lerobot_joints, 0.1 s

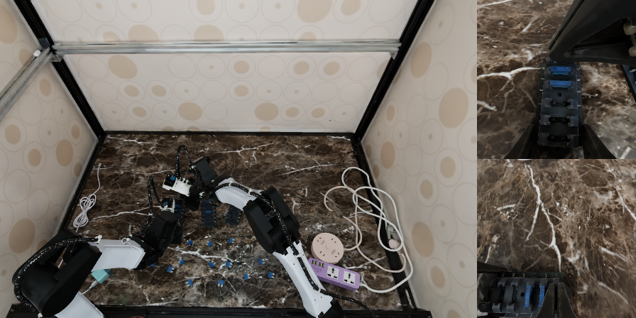R joints 39 139 105 -15 -33 -31, 408 140 50, 8 77 -63, 99 -13 -3, 4. L joints -35 97 31 18 -22 -21, 330 152 23, 72 -5 -69, -9 -100 -2, 46. Camera -100 -74 929, 62 -1 -79, -2 -100 -1
{"right_j1.pos": 39.0, "right_j2.pos": 139.3, "right_j3.pos": 104.9, "right_j4.pos": -14.9, "right_j5.pos": -33.2, "right_j6.pos": -31.0, "right_grip.pos": 4, "left_j1.pos": -34.6, "left_j2.pos": 97.0, "left_j3.pos": 30.5, "left_j4.pos": 18.0, "left_j5.pos": -21.6, "left_j6.pos": -20.6, "left_grip.pos": 49}

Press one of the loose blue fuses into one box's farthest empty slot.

{"right_j1.pos": 39.0, "right_j2.pos": 137.5, "right_j3.pos": 106.9, "right_j4.pos": -18.1, "right_j5.pos": -33.2, "right_j6.pos": -31.0, "right_grip.pos": 0, "left_j1.pos": -34.7, "left_j2.pos": 96.9, "left_j3.pos": 30.4, "left_j4.pos": 18.6, "left_j5.pos": -21.6, "left_j6.pos": -20.6, "left_grip.pos": 42}
